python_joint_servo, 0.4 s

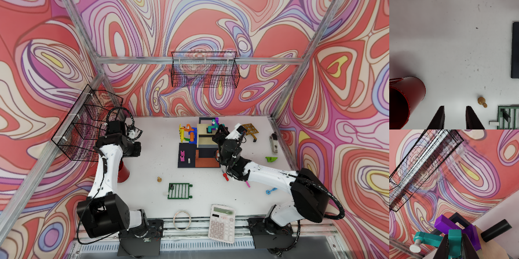R joints 46 87 50 40 46 44, 386 -86 292, 100 -2 2, 0 -70 -71, 13. L joints 12 79 74 -62 7 11, 309 347 201, 41 -5 -91, 0 -100 5, 22. Camera -123 65 890, 64 -2 -77, -2 -100 1
right.servo_j([0.805, 1.526, 0.873, 0.697, 0.811, 0.765])
right.gripper.move(0.013)
left.servo_j([0.218, 1.373, 1.288, -1.074, 0.122, 0.189])
left.gripper.move(0.022)

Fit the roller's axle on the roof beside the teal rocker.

right.servo_j([0.808, 1.533, 0.868, 0.705, 0.809, 0.755])
right.gripper.move(0.023)
left.gripper.move(0.023)
